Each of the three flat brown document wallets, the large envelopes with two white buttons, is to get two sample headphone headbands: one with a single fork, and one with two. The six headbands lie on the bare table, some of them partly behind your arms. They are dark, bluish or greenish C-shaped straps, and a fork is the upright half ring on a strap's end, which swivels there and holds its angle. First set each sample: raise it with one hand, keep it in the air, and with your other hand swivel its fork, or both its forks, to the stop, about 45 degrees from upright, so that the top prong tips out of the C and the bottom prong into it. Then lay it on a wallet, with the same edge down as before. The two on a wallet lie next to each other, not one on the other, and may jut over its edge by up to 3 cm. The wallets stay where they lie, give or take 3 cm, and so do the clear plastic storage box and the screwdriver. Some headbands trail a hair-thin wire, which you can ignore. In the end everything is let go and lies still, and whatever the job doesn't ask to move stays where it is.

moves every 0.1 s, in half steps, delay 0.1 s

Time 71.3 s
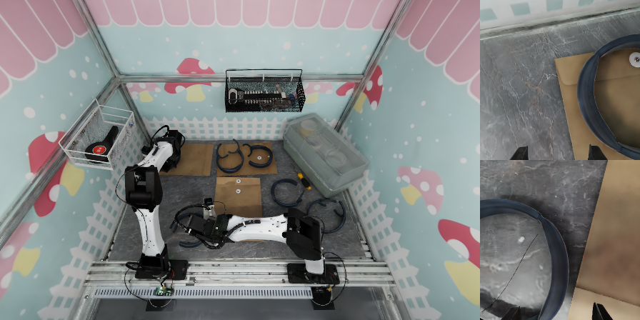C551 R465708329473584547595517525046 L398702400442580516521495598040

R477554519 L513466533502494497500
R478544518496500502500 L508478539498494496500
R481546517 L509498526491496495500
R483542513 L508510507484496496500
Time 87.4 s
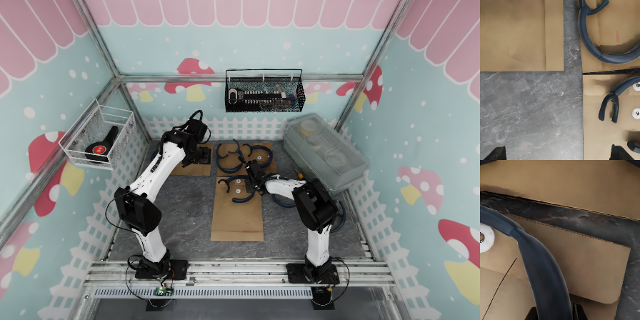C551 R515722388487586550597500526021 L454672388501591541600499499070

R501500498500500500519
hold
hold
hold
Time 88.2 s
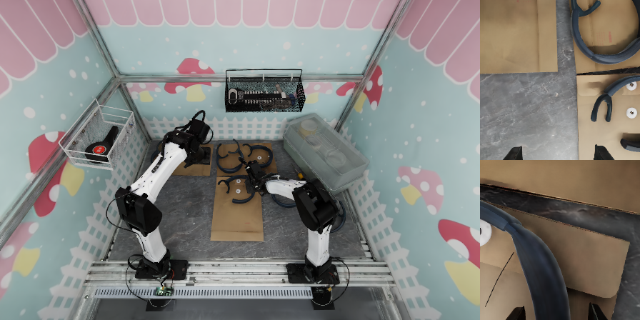C551 R516721387487586549597499526041 L459672388504590543600498495048

R524386479510506506500 L582534489502506497500
R539404472507508504500 L578538492502504497500
R555420467503512502500 L577538493502502497500
R566428464503514502500 L579536494505502496500
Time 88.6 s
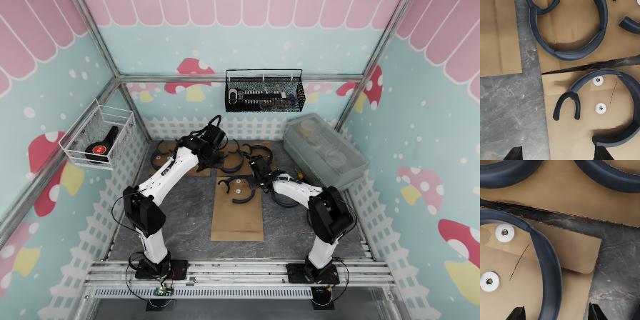C551 R518707385484583553597502526041 L472674385510589544599495488048

R553446472502512501500 L555530497
R555452472503512499500 L555532497504500498500
R562458471503514499500 L559532497504500498500
R578456464501516498500 L573536493504504498500
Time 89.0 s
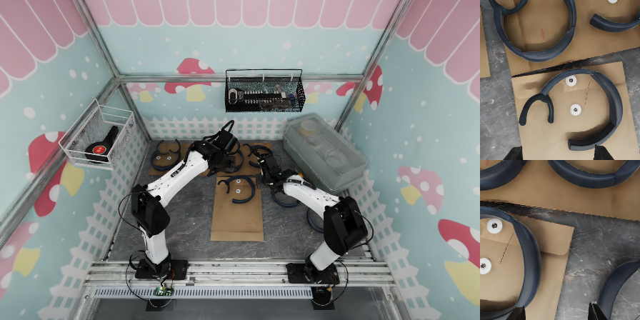C551 R527698380487582555598502521041 L486677383516588546598491484048

R561458473503514499500 L557532493
R561458473504512500500 L559530494504502498500
R566466469504512498500 L562526496506502497500
R580466460502514497500 L576528495507502495500
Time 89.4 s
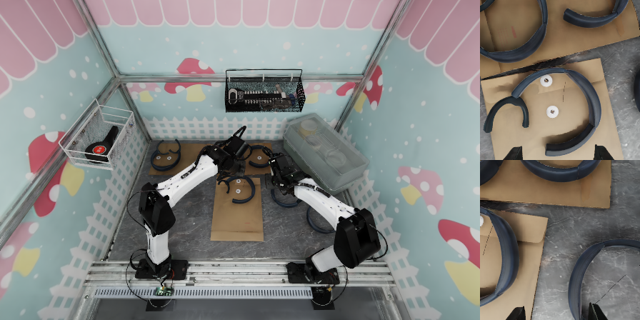C551 R537692376490582556599502514041 L496680381520587546597489479048

R560466472504510498500 L559526497505502498500
R558464471505508498500 L564524497506502497500
R561468466504508498500 L565516498508502493500
R574466459501510498500 L579514499511502493500
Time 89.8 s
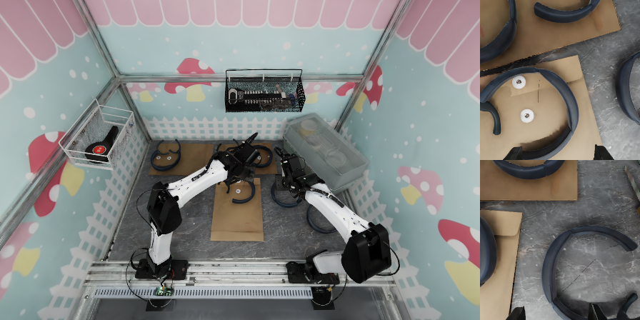C551 R546688372494581558600502507041 L506685378523586545596488474048

R557466468503508499500 L562512501510500494500
R554468466503506499500 L566516496508502493500
R556472463501506498500 L566518496508502493500
R563470458501508498500 L575518497509502492500
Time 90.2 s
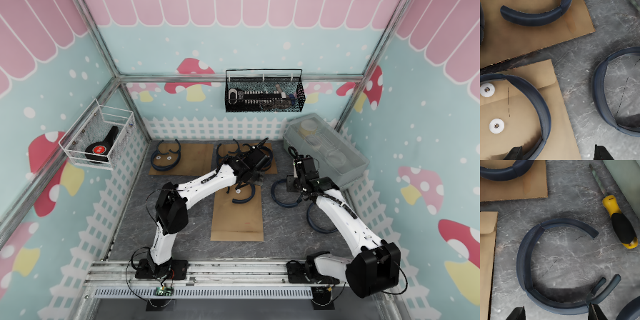C551 R559683367499580559600501500041 L518688377528584547594485470048

R552472465503506499500 L563516499508502493500
R539478467501504498500 L555516497507502495500
R533484470501502498500 L546510501507500495500
R532484472 L542508503509500496500
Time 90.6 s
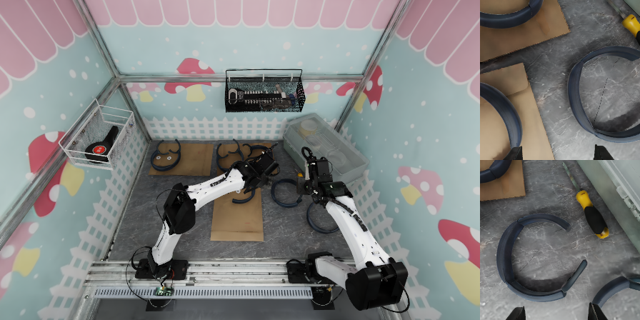C551 R568679363503580560600501494041 L528691375532581548593483466048

R528482475503502499500 L537510503507500495500
R521482480 L531512502506498497500
R514484483 L526510503505498498500
R512486486503500499500 L523508504505498498500
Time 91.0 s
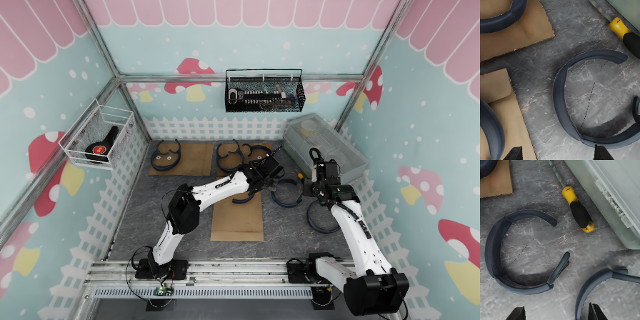C551 R573678360505580560600500491041 L533692374535580549592482464048

R511484488 L521508503
R511482488 L521508503
R513482489504500500500 L521510503505498498500
R508482491 L514510503
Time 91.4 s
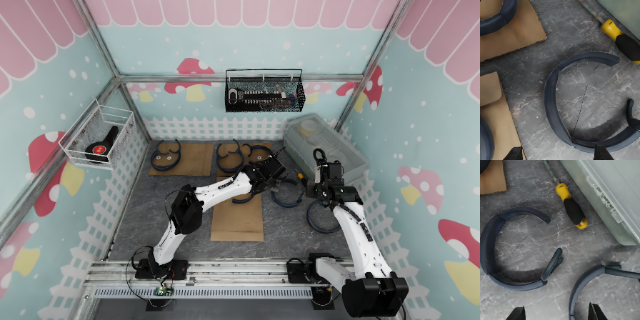C551 R575678358506580559599500489041 L537692374536579550591481463048

R501484494 L507510504
R498484496 L502512505
R497484498 L500512504
R498484499 L500514504
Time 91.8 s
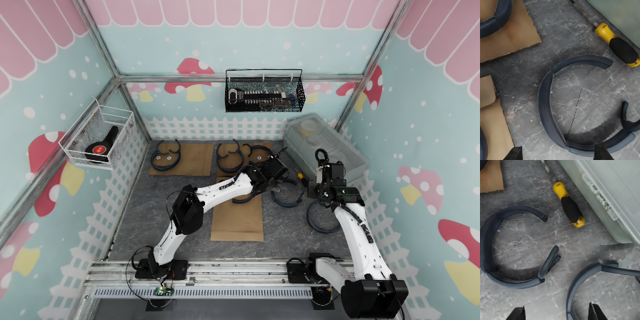C551 R576677358506580559599500489041 L538691374538578551591481462048

R498484499 L498514503
R498484499 L499514502
R500488500 L499512502
R499490502 L498510499
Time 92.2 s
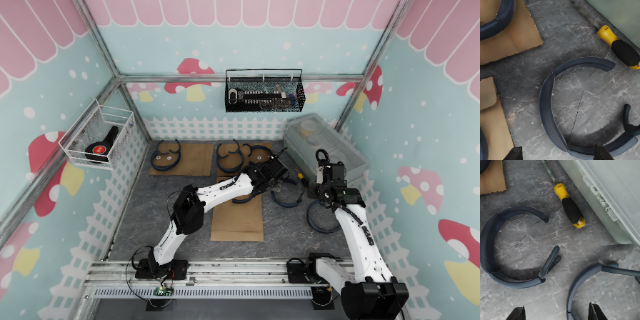C551 R576677357506580560599500490041 L538692374537577552591481463048

R501492503 L498508499
R501494503 L497506498
R499496502 L498504499
hold
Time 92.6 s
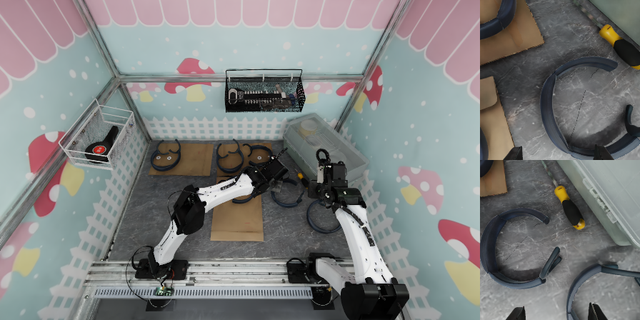C551 R576676357506579561600501490041 L538693374536577552591482464048

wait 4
L505518507
L511538518
L515564529
L517580535
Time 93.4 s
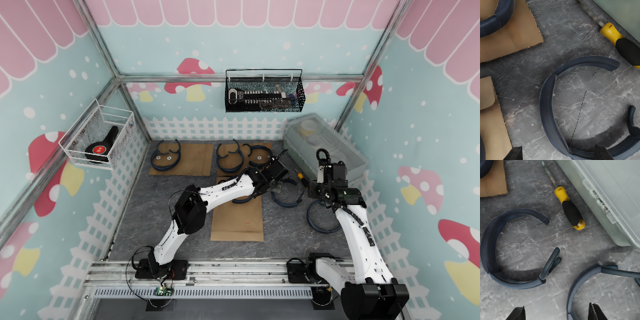C551 R576675357506579561600501490041 L539695375536577552591482464048

L514566528
L509562533
L508556534
L510556535
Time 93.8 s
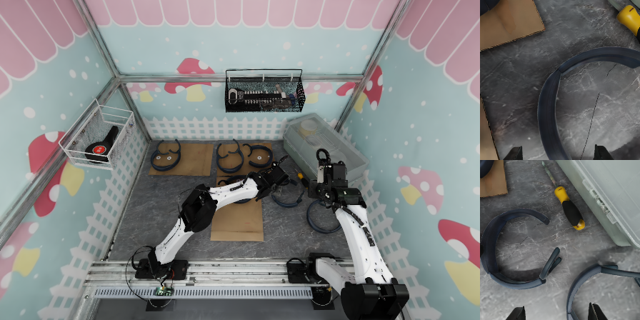C551 R576675357506579561600501490041 L541709378534579551592483464048

L506544526502502497500
L508538523
L510528522
L512526523
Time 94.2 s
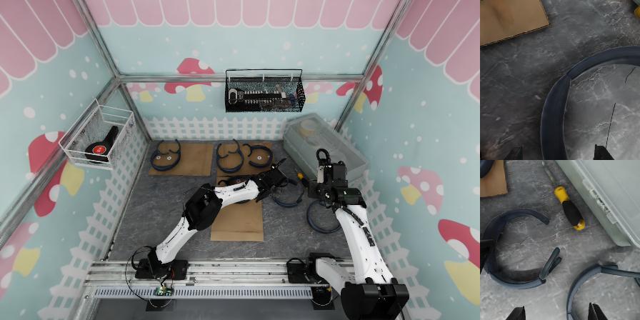C551 R576675357506579561600501490041 L542717381534578552592483465048

L511524525
L509514524
L512504523503502495500
L515496522503502495500
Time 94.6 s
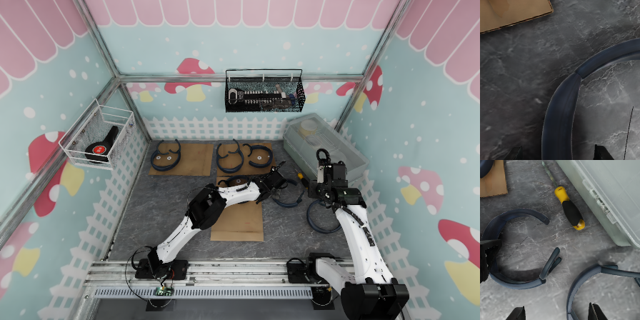C551 R576675357506579561600501490041 L542723382533579551592484465048

L515496522503504495500
L513500521503504495500
L508500518
L506496517
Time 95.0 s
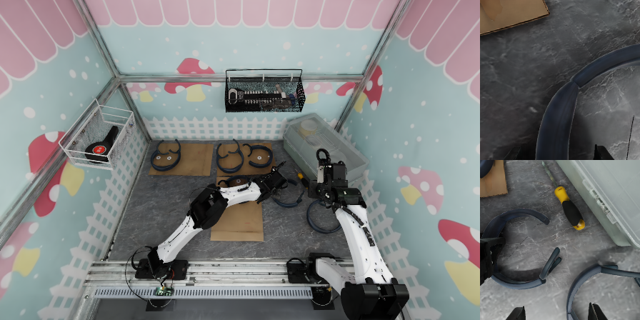C551 R576675357506579561600501490041 L544725383534579552592483465048

L505490516
L505490515
L505490515
L505492512
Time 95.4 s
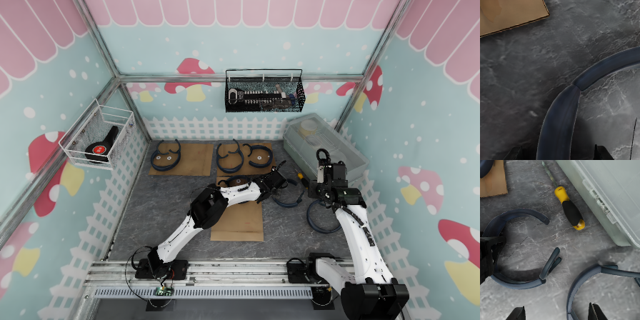C551 R576675357506579561600501490041 L544725384535578552592483465048

L503494506
hold
hold
hold
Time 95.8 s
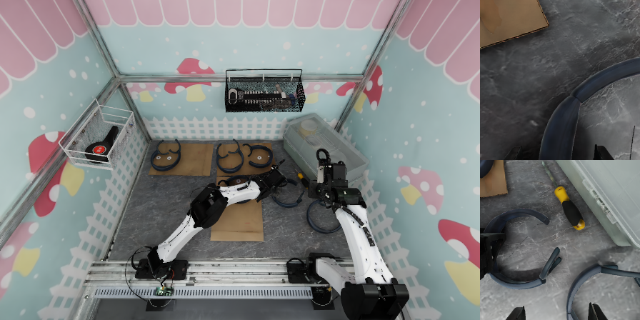C551 R576675357506579561600501490041 L544725386536578552591482464047

L500498500500500500460
L500498500500498500460
L500498500500498500473
L494506499498498503481
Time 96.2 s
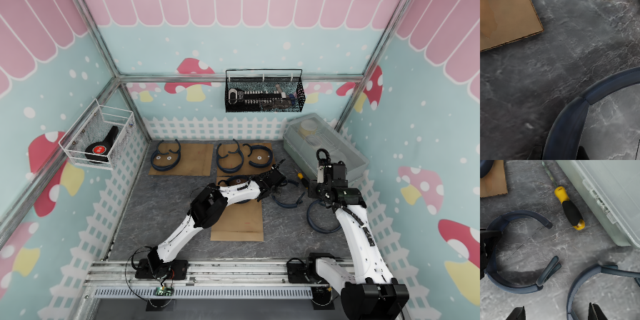C551 R576675357506579561600501490041 L545724386537577552591481463020

L494504499499498502481
L496502500499498502481
R494500506499500502528 L501480503501498498490
R490500510497500501528 L504460505502498497490
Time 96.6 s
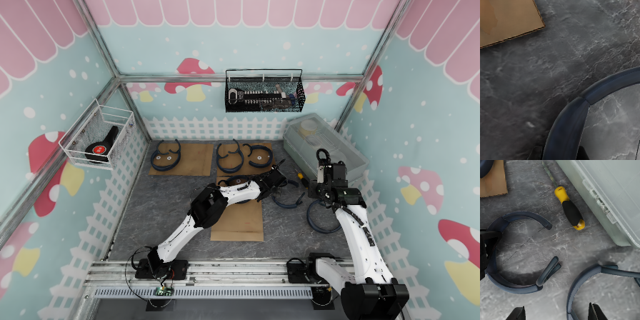C551 R576675357506579561599501490047 L545725386537578551591482463020

R481500517496502502515 L505440507503498495490
R473500519495500504500 L505422507506498494490
R468500523493502505500 L491412508505494496490
R465500529493504505500 L477402508504492498490
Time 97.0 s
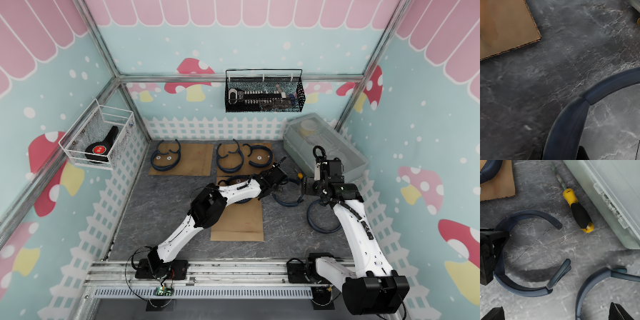C551 R573675360503580560600503491068 L546721386537577552591481463020

R458500534492506507500 L450396511503486499490
R454502536489508507500 L430388518505480498490
R452502535489508507500 L415388521505474498490
R451502537489508507500 L404402519503472502490
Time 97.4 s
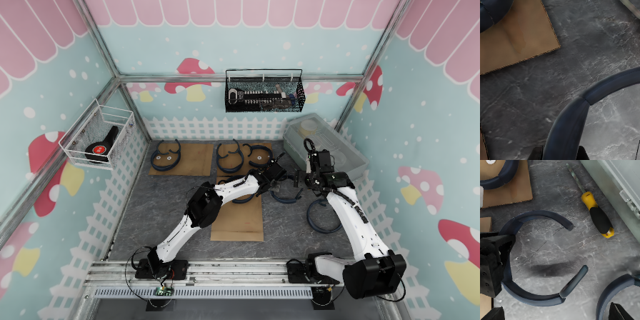C551 R565674367499582557599507491068 L540713388532579553593484468020

R466504524491508504500 L421430510501476503490
R465504526491508504500 L417448504499478506490
R460504526491508504500 L411454502498476508490
R458506529490508506500 L409452501498478508490
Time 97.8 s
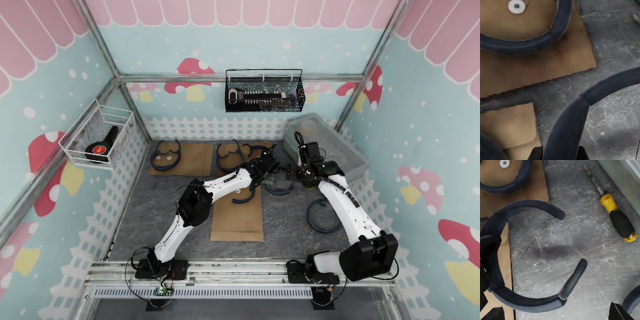C551 R557674372496585553599512488068 L528705391524579556597487478020

R455508530488508505500 L404446507502474505490
R455510530488508505500 L399444507503474506490
R452508528488506505500 L399450504503474506490
R464510519491506504500 L420456503502480504490
